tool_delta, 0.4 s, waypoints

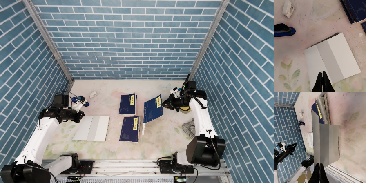R 160 639 428, -72 64 28, 61 77 -20, 3. L -341 714 397, 22 85 47, 91 0 -42, 0. Camera 887, 1 77 64, 100 -1 0

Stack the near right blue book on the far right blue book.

R553439529505513488497 L500500500500500500500
